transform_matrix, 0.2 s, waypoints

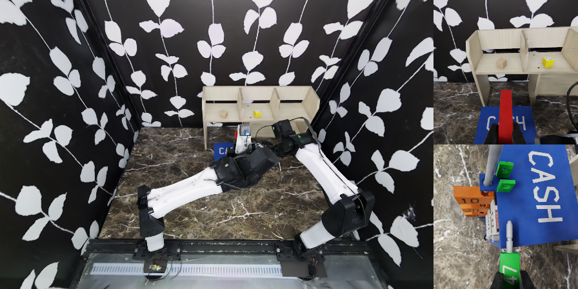R 327 -118 230, 24 56 -79, 97 -4 26, 17. L 292 -23 387, 97 7 -23, 6 -100 -5, 12. Camera -134 55 883, 64 0 -77, 1 -100 1
right matrix: -0.109 0.966 0.236 0.327 0.828 -0.043 0.559 -0.118 0.550 0.257 -0.795 0.230; gripper: 0.017
left matrix: 0.233 0.058 0.971 0.292 -0.034 -0.997 0.068 -0.023 0.972 -0.049 -0.230 0.387; gripper: 0.012

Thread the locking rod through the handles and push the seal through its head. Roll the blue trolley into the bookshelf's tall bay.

right matrix: -0.110 0.965 0.238 0.327 0.828 -0.043 0.559 -0.118 0.550 0.259 -0.794 0.230; gripper: 0.003
left matrix: 0.215 0.050 0.975 0.290 0.019 -0.999 0.047 -0.020 0.976 0.009 -0.216 0.384; gripper: 0.000
